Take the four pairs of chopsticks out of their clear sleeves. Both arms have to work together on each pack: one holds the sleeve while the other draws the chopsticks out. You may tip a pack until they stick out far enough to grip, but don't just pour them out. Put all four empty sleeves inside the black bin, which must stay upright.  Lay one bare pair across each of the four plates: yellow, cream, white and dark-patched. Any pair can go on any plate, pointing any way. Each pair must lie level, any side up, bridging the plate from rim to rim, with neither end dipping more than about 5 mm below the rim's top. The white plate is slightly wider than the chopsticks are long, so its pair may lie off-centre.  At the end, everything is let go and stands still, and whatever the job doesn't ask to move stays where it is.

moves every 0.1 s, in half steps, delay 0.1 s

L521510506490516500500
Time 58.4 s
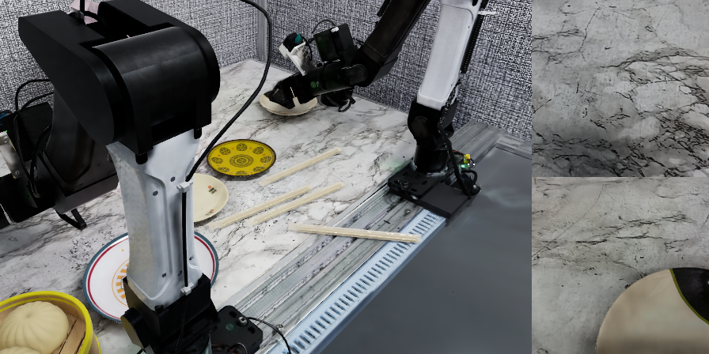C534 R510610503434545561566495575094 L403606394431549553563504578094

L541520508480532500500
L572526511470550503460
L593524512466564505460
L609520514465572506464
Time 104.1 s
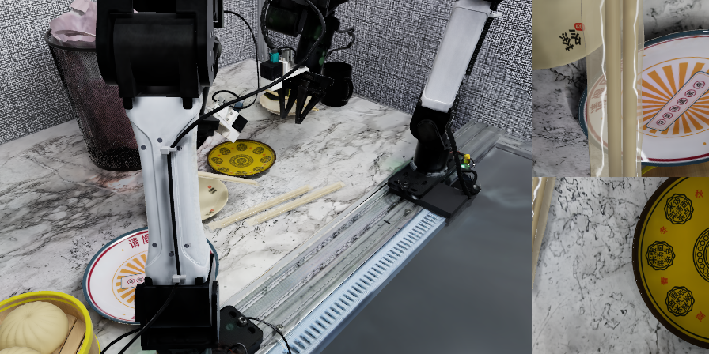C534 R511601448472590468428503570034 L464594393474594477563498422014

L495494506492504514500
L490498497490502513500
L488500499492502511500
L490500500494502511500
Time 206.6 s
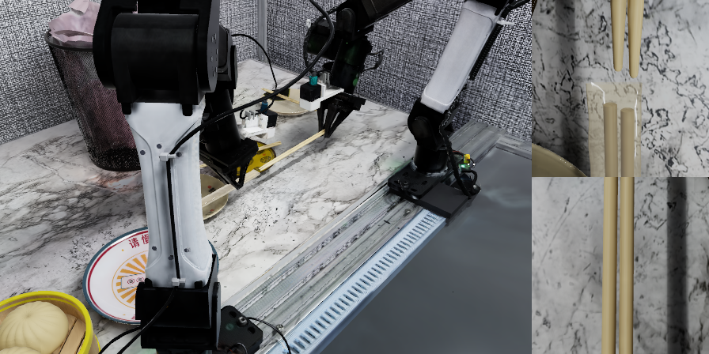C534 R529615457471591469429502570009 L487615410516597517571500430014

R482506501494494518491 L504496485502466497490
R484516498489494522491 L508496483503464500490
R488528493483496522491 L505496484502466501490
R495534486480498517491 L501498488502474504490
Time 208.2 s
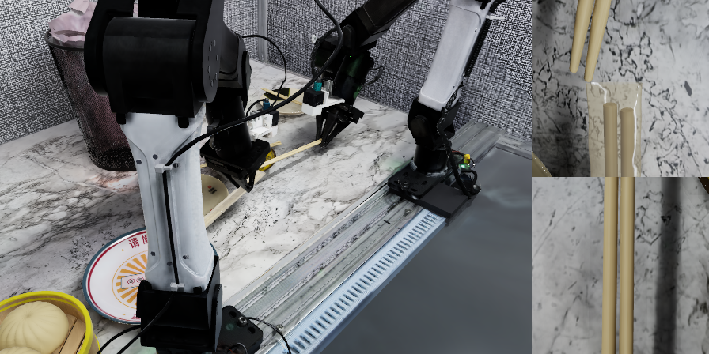C534 R528621457462583460428500570009 L491614407515597521583499445014

R506502495 L493500502
R505500496 L496500502
hold
hold
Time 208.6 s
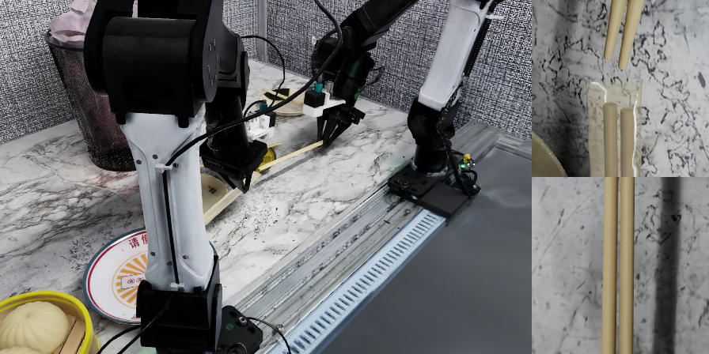C534 R528621456463583459428502569009 L489615407512597520584501446014

L504500501
L504500501
hold
hold
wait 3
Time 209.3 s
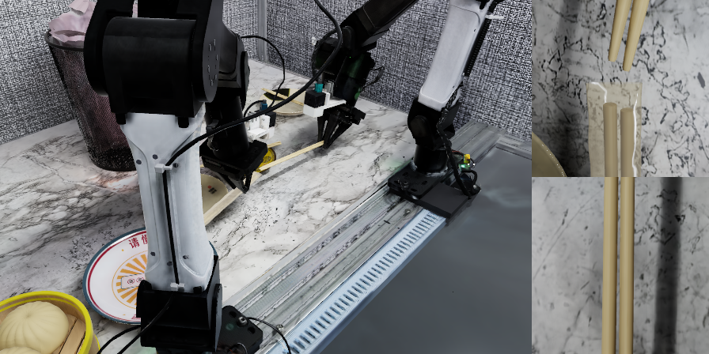C534 R529621456463583459428502569009 L490615407512597520584501445014

hold
hold
hold
hold
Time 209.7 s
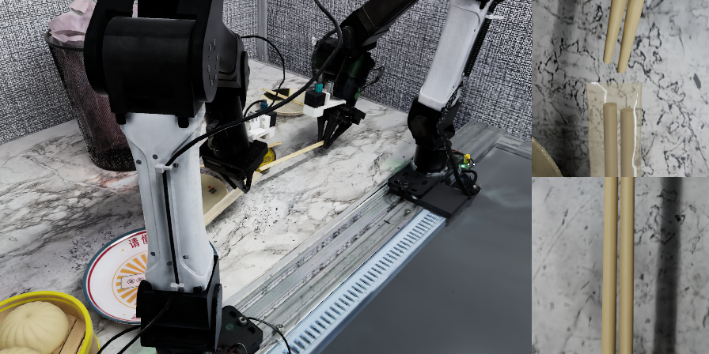C534 R529621456463583459428502569009 L490614407513597520584500445014

L499498502
L502498501
L502498504
L504496505
L504496505
L505496506
L504496508
L504496508
L505496506
L505496506
L504498505
L502500504
L502500504
hold
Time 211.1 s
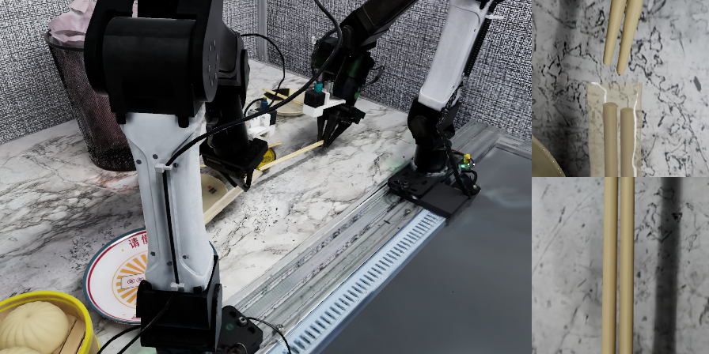C534 R529621456463584460428502569009 L490614407513597521584500445014

hold
hold
hold
L494502488495510504490
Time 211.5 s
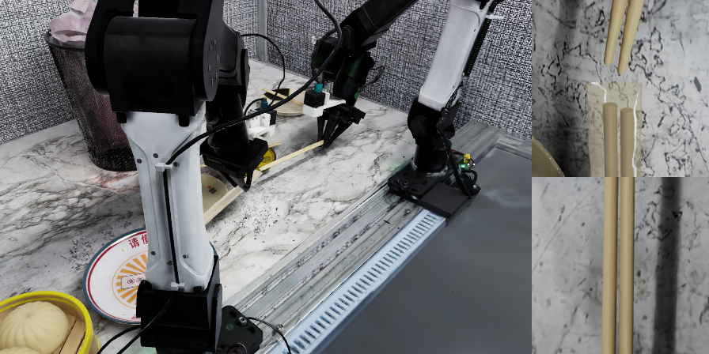C534 R529621456463584460428502569009 L490614407513597520584500445014

L486504475490520507490
L479498474480530513490
L472494474474536515490
L474492491478532516490
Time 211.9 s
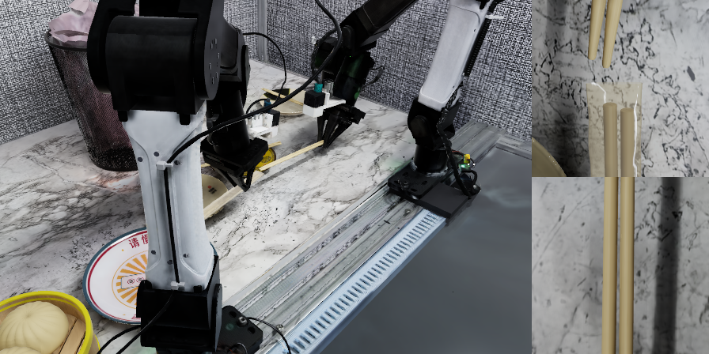C534 R529621456463584460428502569009 L490613407513598516579500439014

L475494496482526514490
L483498502490516510490
L490500507495508506490
L492502504
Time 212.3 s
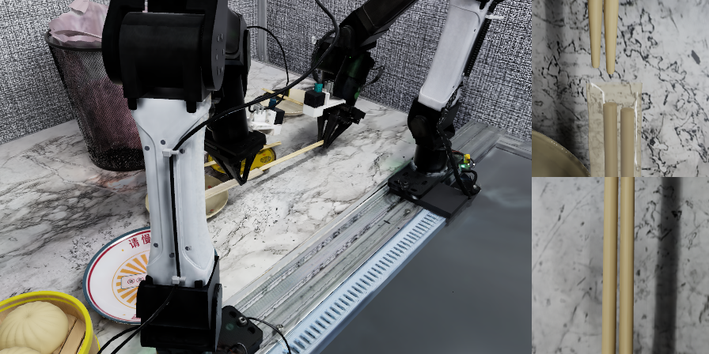C534 R529621456463584460428502569009 L488611409509599508572499430014

L492502501
L493502500
L493502500
L493502500
L493502500
L493502500
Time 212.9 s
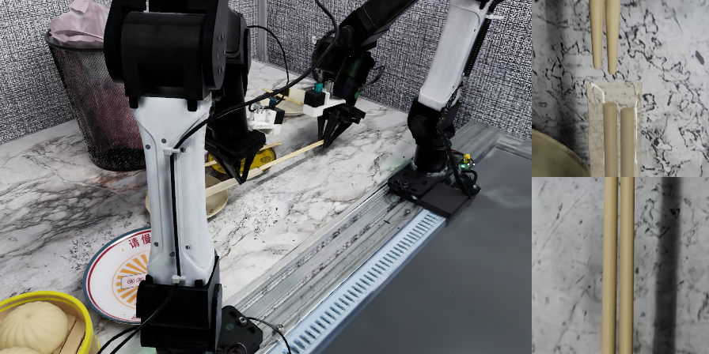C534 R529621456463584460428502570009 L488612409508599508571500430014

L494500498
L494502498
L496500499
hold
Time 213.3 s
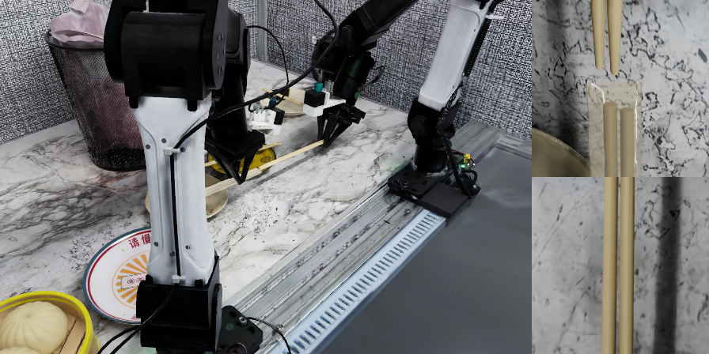C534 R529621456463584460428502570009 L487612409508599508570500429014

hold
hold
hold
hold
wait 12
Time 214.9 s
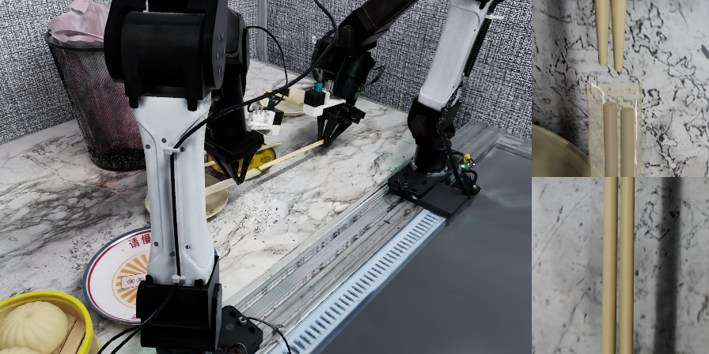C534 R529621456463584460428502570009 L487612409508599508571500429014

L504500511508492496490
L507502520514484491490
L510506517521472486490
L513508512524466481490
L516502502524468481490
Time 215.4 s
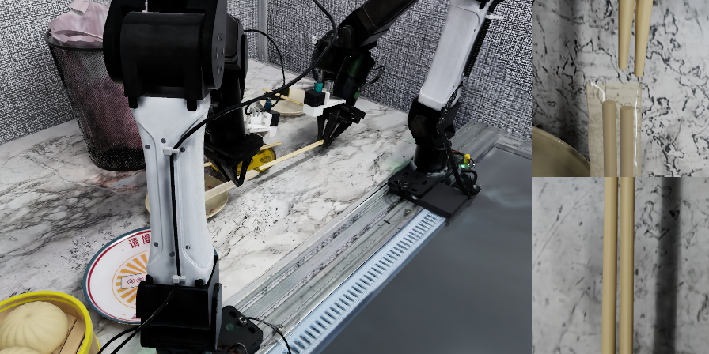C534 R529621456463584460428502570009 L487614410508599510576501435014

L517494498523472482490
L515492494517482488490
L514494491509492492490
L512492497508498493490
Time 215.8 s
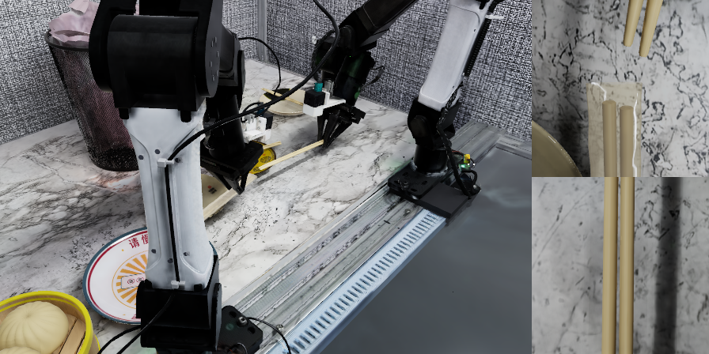C534 R529621456463584460428502570009 L487616407511598518583501445014

L513492500506500495490
L513492500506500495490
L513492500506500495490
L513492500506500495490
L513492500506500495490
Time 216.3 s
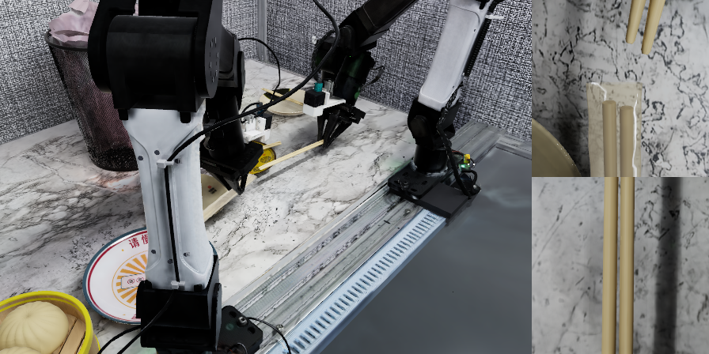C534 R529621456463584460428502570009 L487616407511598518584501446014

L510492500506500495490
L509494502
L507498500
L504500501
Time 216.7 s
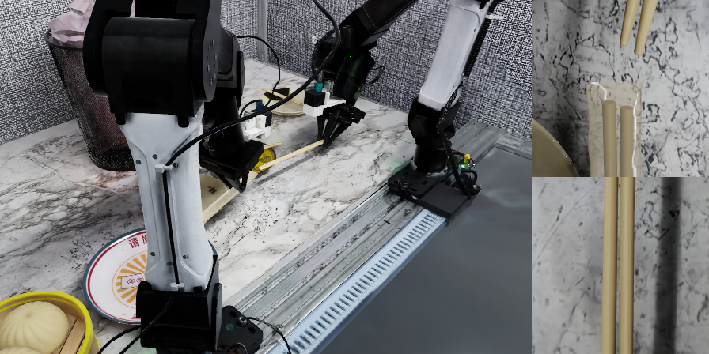C534 R529621456463584460428502570009 L488615407512597521584501446014

hold
hold
hold
R505492516501510488491 L504506468484504508505
R509484532501520476491 L508510439470508517500
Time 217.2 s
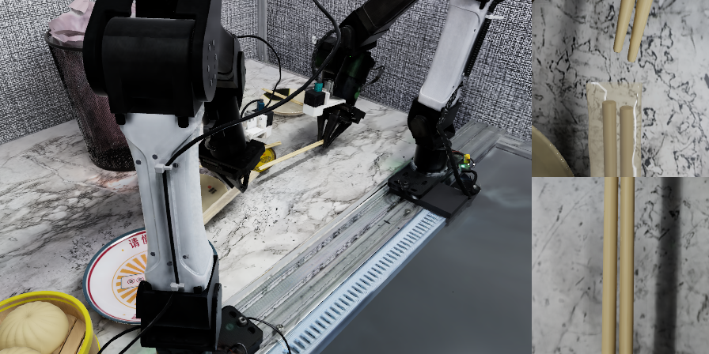C534 R529621456463584460428502570009 L489615407513597521584500446014

R492462567506528472492 L538512443454516528500
R478448599514534471492 L559510464447522538500
R474452595514528478491 L573502510442522544500
R480462580514522485491 L567498528440520550500
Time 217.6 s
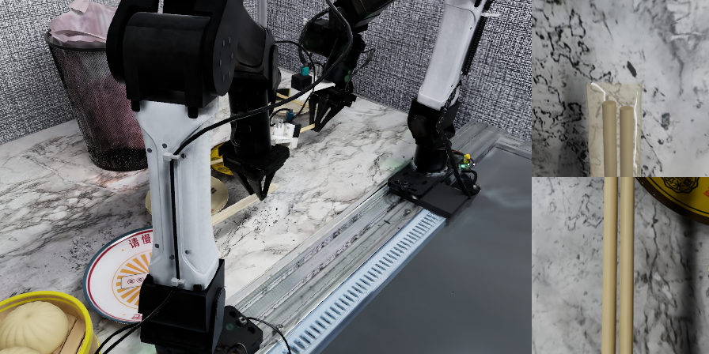C534 R524614466465587467435503576009 L500615403505600502577497436014

R495484546508514489491 L540486533444512551500
R504496525504508491491 L518476523449508552500
R508504516503506492491 L504486521467504538500
R506504515502506494491 L504500531482502524500
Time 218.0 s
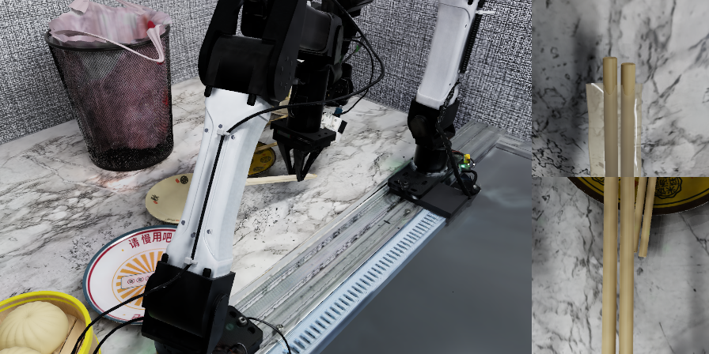C534 R521610472464589472439501579009 L515614417489598486571498429014

R505502516504506495491 L491508508487500518500
R505504516504506495491 L484510495489500514500
R505504516504506495491 L476510482486500515500
R505502516504506495491 L476510482488500513500
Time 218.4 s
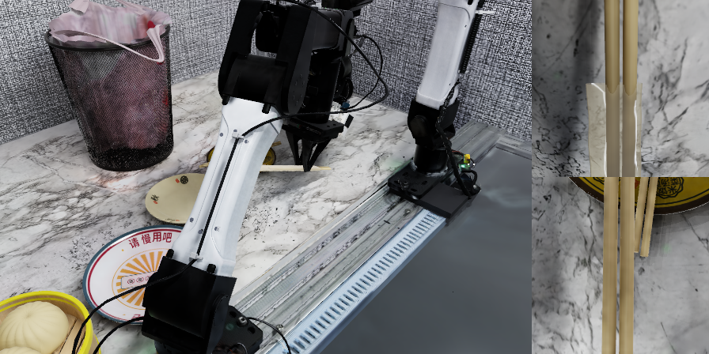C534 R521610472465589472439501580009 L517613421486598485571499429014

R504502515504504495491 L478510486489502514500
R503502512 L480510487490502513500
R501500508 L483510490492500511500
L488508493494500508500
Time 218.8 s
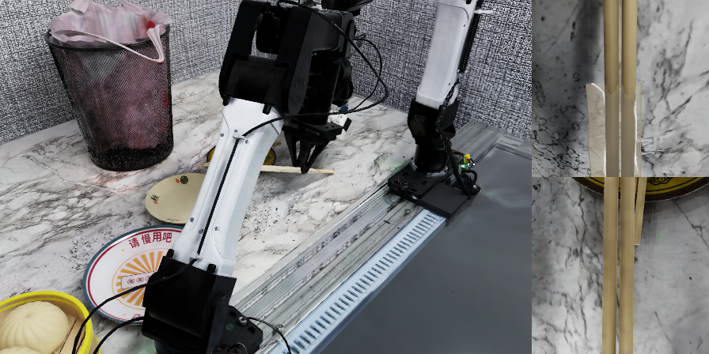C534 R521610474466590473441501581009 L516613420483597482571499429014

L490508493495500506500
L490508493495500506500
L490508493494500505500
L492508494495500504500
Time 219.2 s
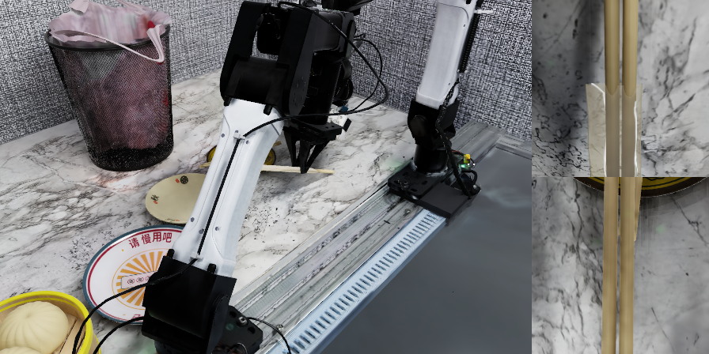C534 R521610474466590474441501581009 L516614420482597482570500429014

L495506494
L496502495
L498500496
L498500496
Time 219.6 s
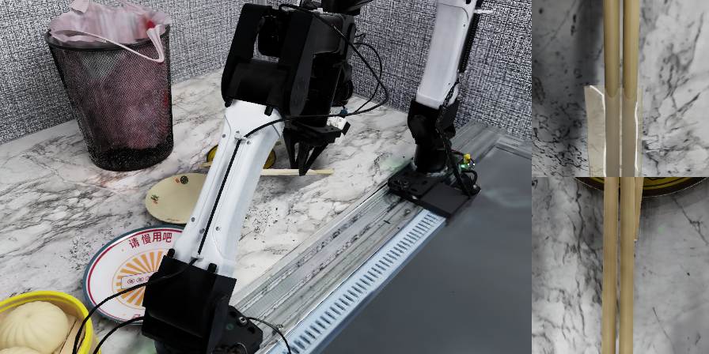C534 R521610474466590474441501581009 L515614420480596481570500429014

hold
hold
hold
hold
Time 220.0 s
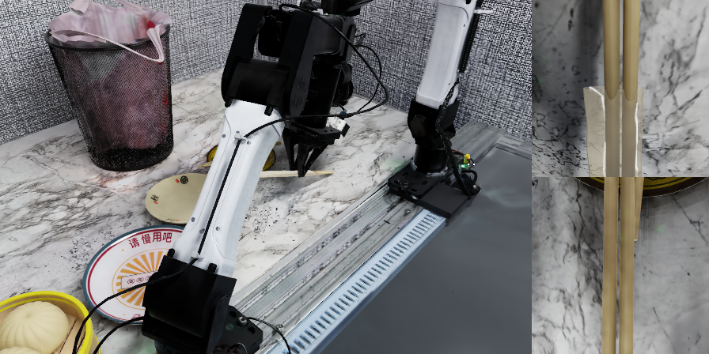C534 R521610474466590474441501581009 L515615419480596480570500429014

hold
hold
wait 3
L519510534523502482500
L536524565545504466500
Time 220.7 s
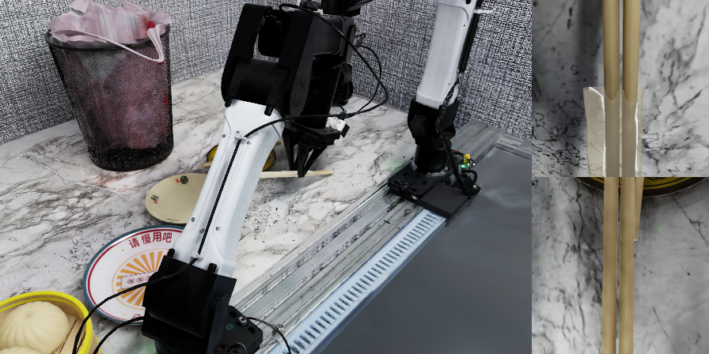C534 R521610474466590474441501581009 L515615419480596480570500429014

L537528570559504454500
L540520577569506444500
L532514561565506446500
L526510549559504452500
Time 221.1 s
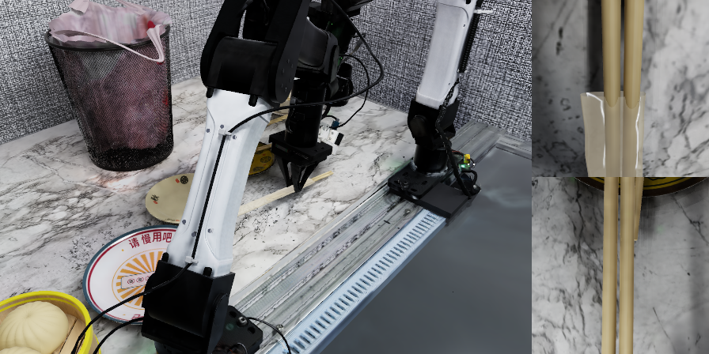C534 R521610474466590474441501581009 L513624418493599492571500429014

L514506525540502467500
L502502504524500481500
L506494509517502488500
L510494513513502490500
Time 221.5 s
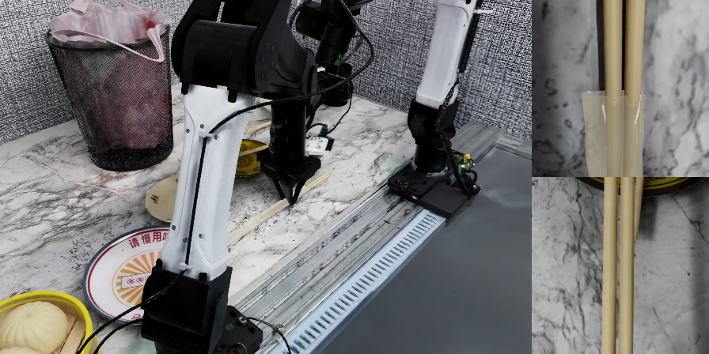C534 R521610474466590474441501581009 L511628415504600504571500430014

L514492521510502490500
L514494518509502492500
L514494518509502492500
L514494518509502492500
L514494518509502492500
L514494518509502492500
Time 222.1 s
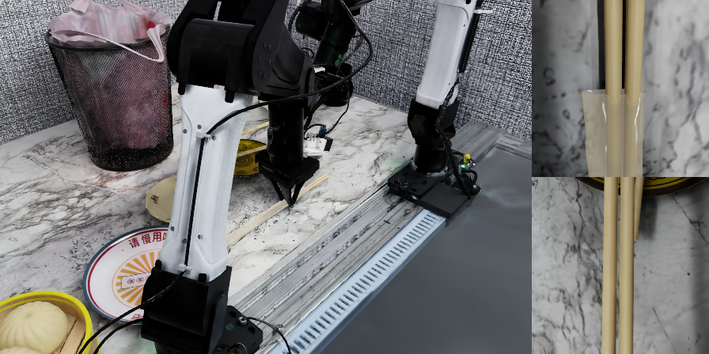C534 R521610474466590474441501581009 L510628414505600505571500430014

L514494518509502492500
L514494518509502494500
L514494518509502494500
L514494518509502494500
L512494514506502495521
L511494508505502494521
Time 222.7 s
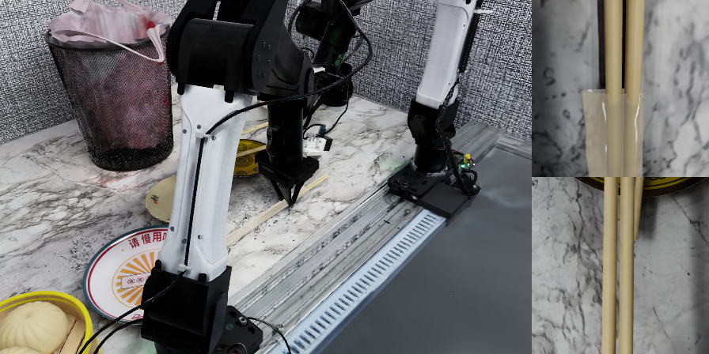C534 R521610474466590474441501581009 L511628414505600505571499430018

R498500503500504500491 L511472508506504492513
R495500506500510500491 L509452512509506492500
R475500496500522500491 L484432488516510489500
R455502486500532500492 L461412468522512484500
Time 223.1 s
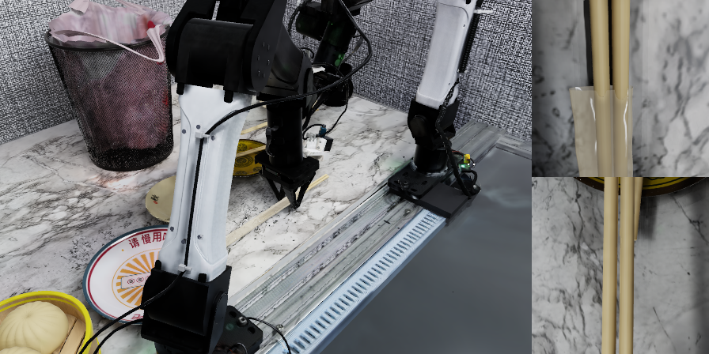C534 R521610474466590474443502582009 L510627413507600504570497429034

R424502455502540501492 L429414434525514484500
R404504425502544501492 L414430421522516484500
R394504401503544502492 L408454406517516488500
R389502394504546505492 L406470402513516490500
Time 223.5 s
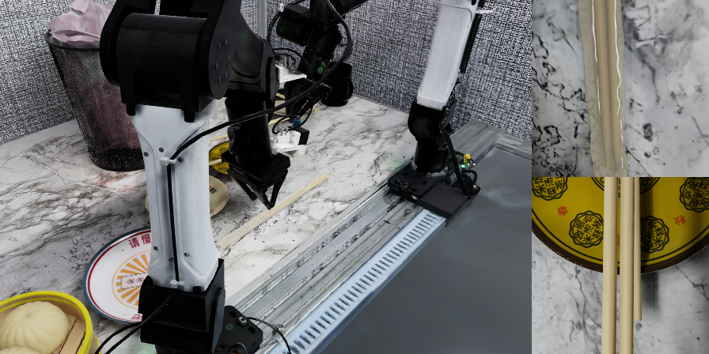C534 R510611464465591476452505588009 L496617399514599509568498427034

R390504390505544506491 L413478410512514491500
R392506387505542506491 L421480418513510492500
R402514391505536506491 L442482447512506494500
R407512398505528506491 L458484469512500497500
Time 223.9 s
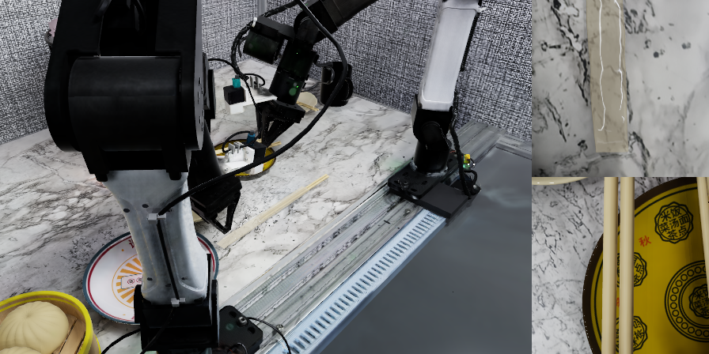C534 R496613440465591480461506592009 L480615382517598512569497428034

R425502424506516509491 L481486496510500497500
R443496440506504512491 L494488508510498497500
R462494471506502512491 L502486514508500499500
R473494492506504509491 L504486515508500499500
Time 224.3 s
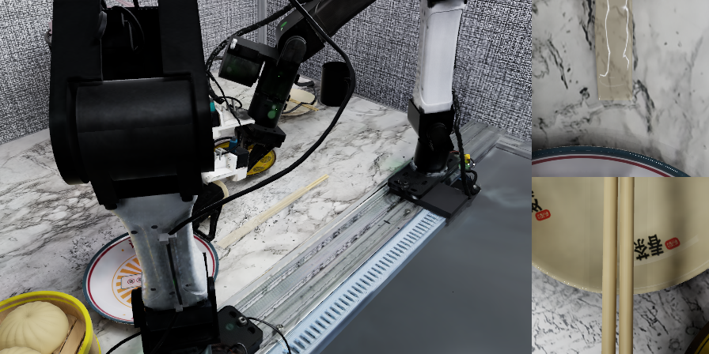C534 R488616425466592481463505593009 L475615378517598514571498429034

R476492502506504509491 L502486517508500499500
R476492505506504509491 L502486517508500499500
R479492504506504509491 L504486515508502499500
R482494504506504509491 L504486515508502499500
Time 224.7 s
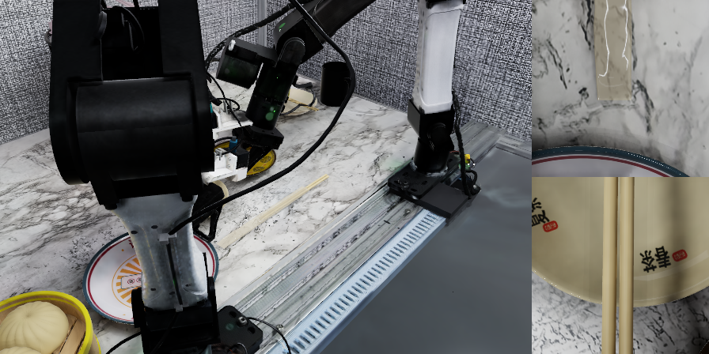C534 R487616425465592482463505593009 L475615378517598514571497429034

R483494502504504508491 L501486516508500499500
R487494500502502507491 L502488514507500500500
R491496498 L500492513506500499500
R496498499 L499494512
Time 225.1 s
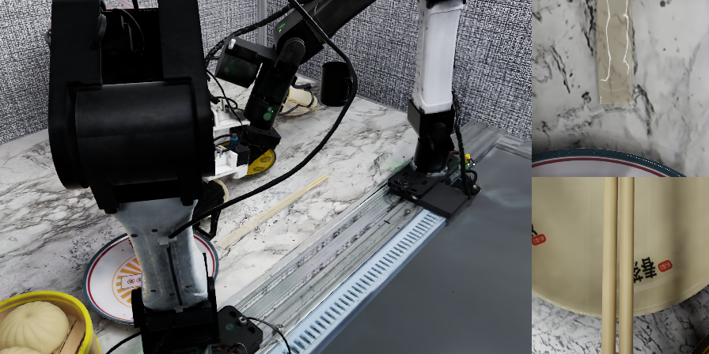C534 R485615425462591484465502594009 L476614378518597516571499429034

L498496509
L499498504
hold
hold
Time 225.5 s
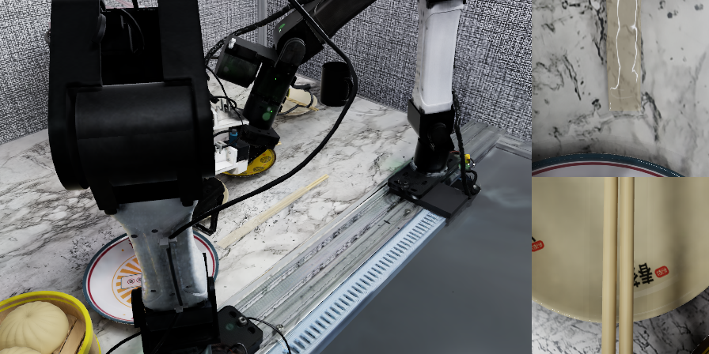C534 R485615425461591484465501594009 L476613380518597518571500429034

hold
R490508493499500504491 L506504505
R481516488498502509491 L512508511502498501500
R485536486500500507491 L513514512
R497554490 L511520508499500502500
R514558498501500496491 L506520499
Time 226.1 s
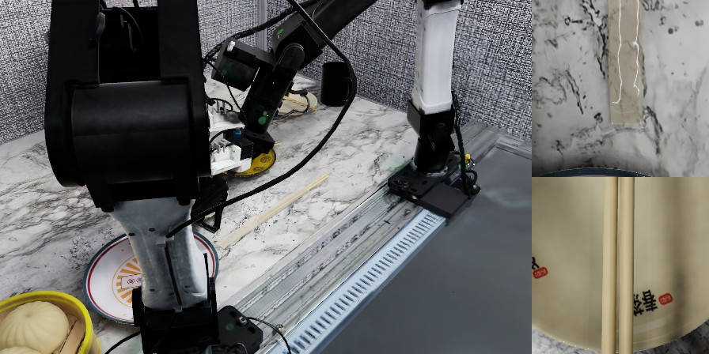C534 R482617423458589483464500593009 L477613382518596520570501429034

R520552503500500493491 L502520491
R516532505500500493491 L501516488
R515522504 L500516487494498501500
R515518504501500496515 L499516484493498502500
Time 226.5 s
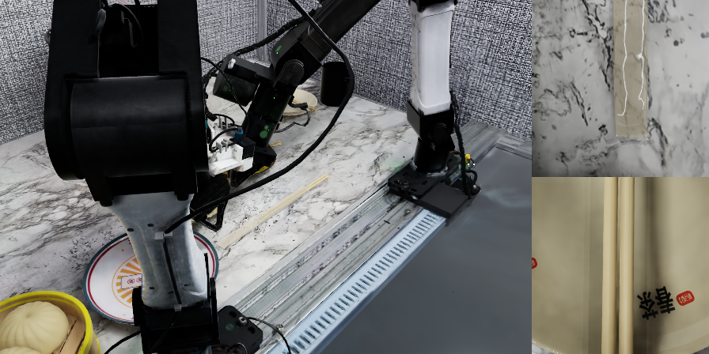C534 R483623423460590484464501593009 L478614383518596520570502429034

R515516504501500496515 L499516484493498502500
R515516504499500494513 L499516484493498502500
R518516503 L500514487
R518516503 L499508492
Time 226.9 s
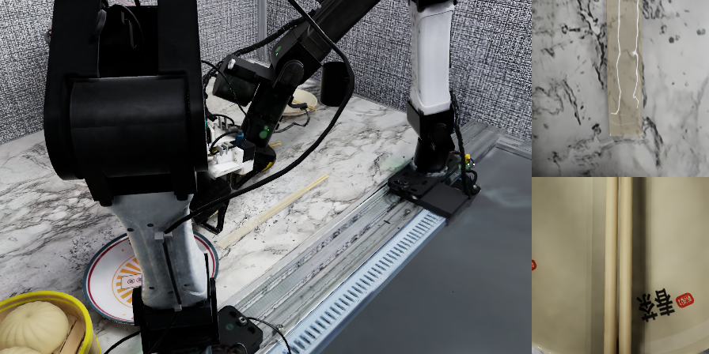C534 R483623423459590484464501593023 L478615382519596519571500429034

R515514504 L496506495
R516512502500500493500 L497504498
R519510502500500493500
R528492506500498490510
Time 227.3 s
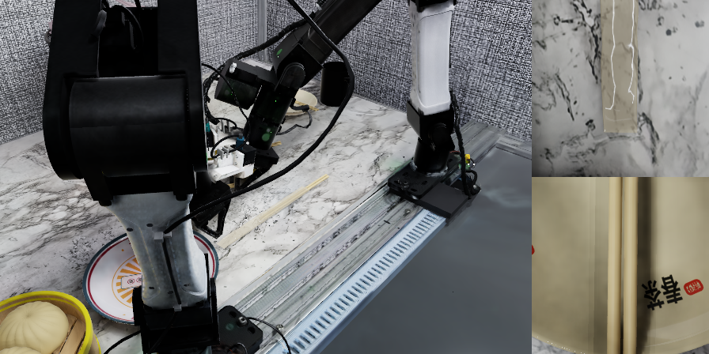C534 R484624423461591484464501593023 L478616381517597518571500430034

R540474513501500486510
R541448508500492490506
R536422502500484497500
R544414511496462502500
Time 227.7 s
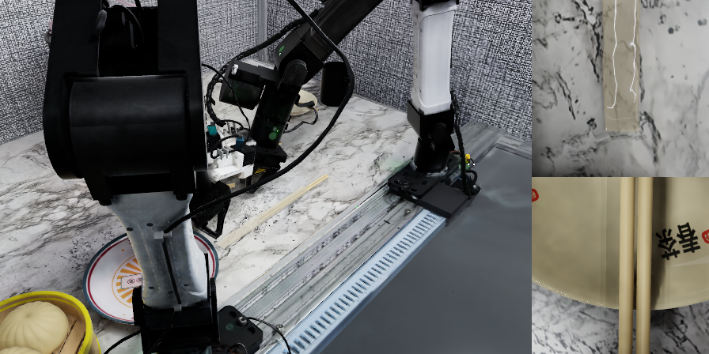C534 R490624424468593484464503593033 L478616381517597518571500430034

R558420519493442502500
R588424546492428501500
R612424561490418503500
R610426570492428504500
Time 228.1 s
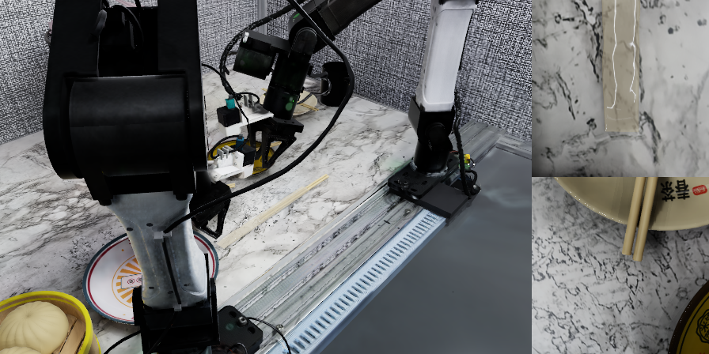C534 R498613431471593476445504584033 L478616381517597518571500430034

R601430568492438507500
R564444555495462506500
R530450547497484510500
R512460521498492509500
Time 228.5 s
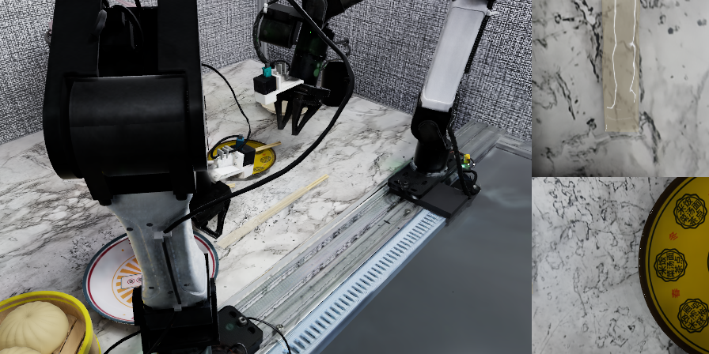C534 R509606447474592470431504572033 L478616381517597518571500430034

R506468502497492508500
R504470491497492508500
R503472490497494508500
R501472488497494508500
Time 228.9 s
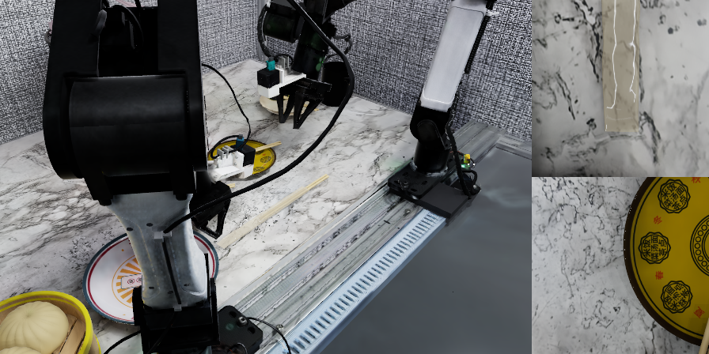C534 R510605449473592470430503571033 L478616381517597518571500430034

R501472488496496505500
R502478491496496505500
R501486496
R502494497
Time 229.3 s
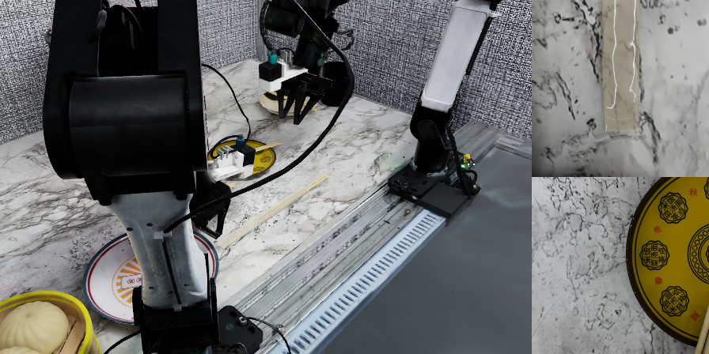C534 R510601448471591469429501570033 L478616381517597518571500430034

hold
hold
hold
hold
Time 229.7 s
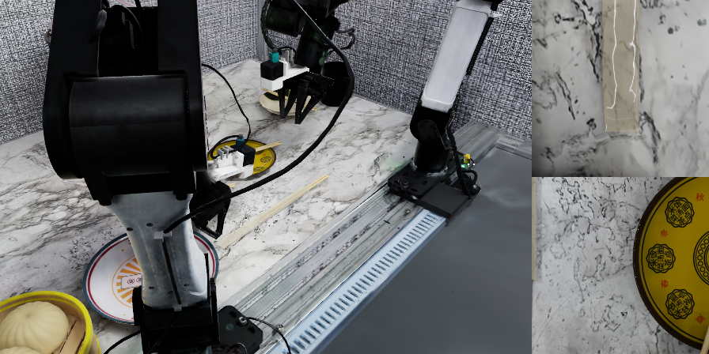C534 R510601448472590468428502569033 L478616381517597518571500430034

L508500523506494499500
L516502545510488500500
L535516564511490498500
L545524576513494500500
L537536560510498500500
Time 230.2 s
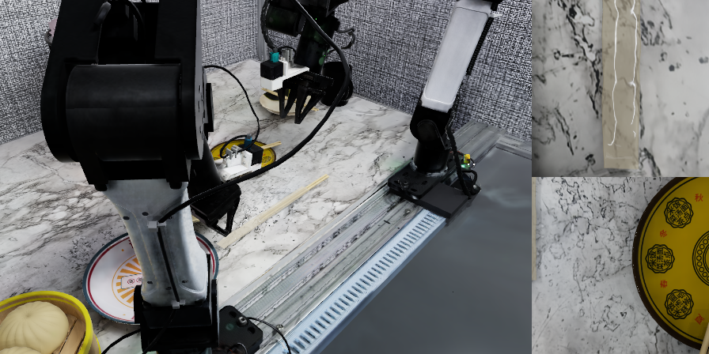C534 R510601448471590468428502569033 L482619385518597518571500430034

L522540544509500502500
L506534519504498501500
L498532496498498503500
L496518495
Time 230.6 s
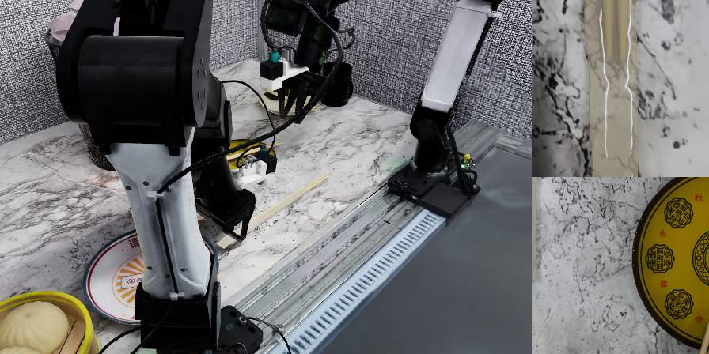C534 R510601448471590468428502569033 L487626389518597518570500429034

L496506502
L495500506
L496500505
L496500505
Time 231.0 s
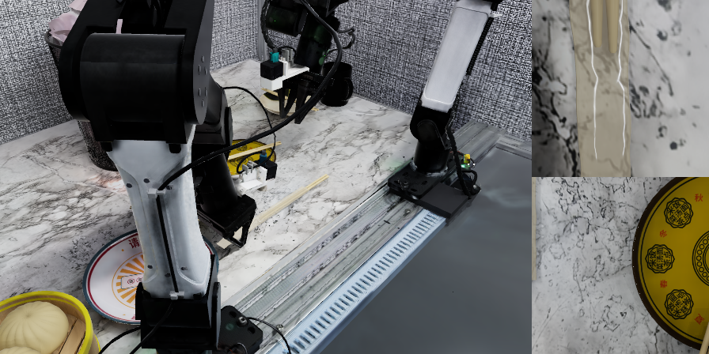C534 R510601448471590468428502569033 L487627388518597517570499429034

L495500504
L498500503
hold
hold
